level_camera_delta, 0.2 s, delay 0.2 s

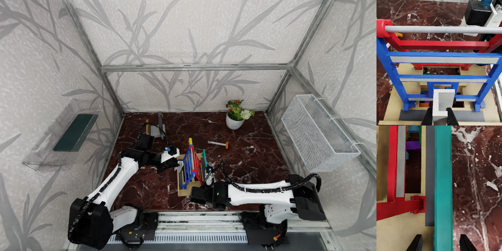R 91 790 242, -4 87 49, 100 0 8, 38. L -66 698 336, 84 54 7, 9 -1 -100, 12. Camera 888, -1 77 64, 100 1 0

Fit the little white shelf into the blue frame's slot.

R498504502500500502493 L500500500500500500488
